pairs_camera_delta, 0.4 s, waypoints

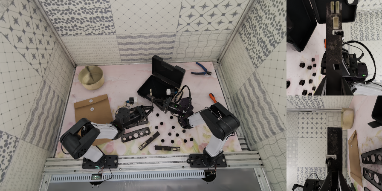R 70 32 938, -91 -34 24, 4 51 86, 11. L 43 76 911, 85 -39 35, 12 -50 -86, 24. Camera 977, -2 -51 -86

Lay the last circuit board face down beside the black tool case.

R: rotation rx=-0.1 ry=-0.3 rz=-0.4 grip=+14 | L: position x=+0 y=-1 z=+0 rotation rx=-0.1 ry=-0.1 rz=-0.8 grip=-9
